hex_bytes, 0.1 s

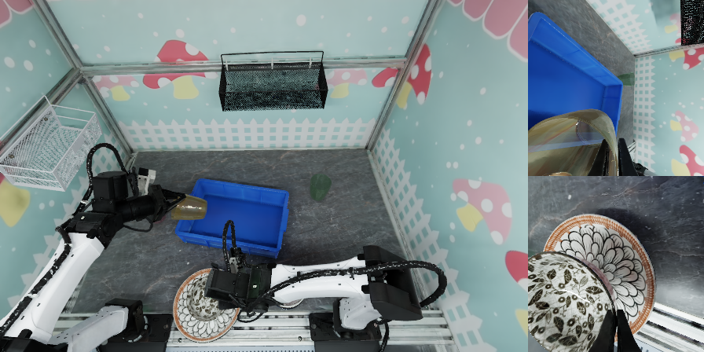R -105 770 197, -39 89 21, 91 36 19, 3. L -249 612 418, 68 46 57, 53 -85 5, 6. Camera 880, -1 77 63, 100 1 0

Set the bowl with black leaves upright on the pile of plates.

8008008008088037FDFFF8028057FB7EF800808FFF
